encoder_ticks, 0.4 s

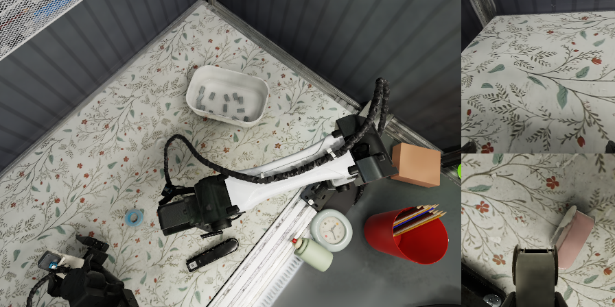R joints 57 104 83 -62 4 37, 204 -4 101, 11 5 -99, 34 -94 -1, 21. L joints -5 100 26 49 -21 0, 406 327 62, 88 27 -39, 23 -96 -16, 96. Camera 139 -8 760, 18 -21 -96, -76 -65 0
2702,3235,2994,1342,2097,2473,21,1989,3182,2345,2603,1812,2050,96

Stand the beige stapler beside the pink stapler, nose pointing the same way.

2721,3332,3100,1318,2144,2739,16,1989,3182,2345,2603,1812,2050,96
